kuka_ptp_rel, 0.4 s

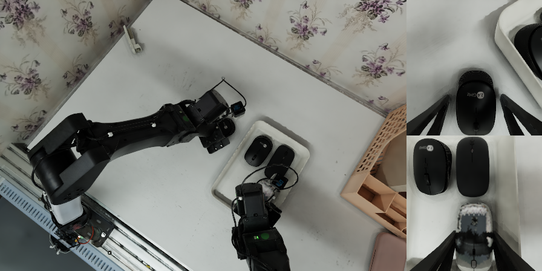R joints 41 104 55 -19 20 39, 316 -90 23, 50 -1 -87, -1 -100 0, 56. L joints -22 116 71 -16 6 10, 429 117 20, 42 -26 -87, -54 -84 0, 85. Camera 201 23 809, 22 15 -96, 55 -83 0

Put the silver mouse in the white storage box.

R: PTP_REL {A1 0.00, A2 0.00, A3 -0.05, A4 0.04, A5 -0.02, A6 -0.02}
R: GRIP(69.0)
L: PTP_REL {A1 -0.04, A2 -0.02, A3 -0.02, A4 0.10, A5 -0.15, A6 -0.33}
L: GRIP(49.4)
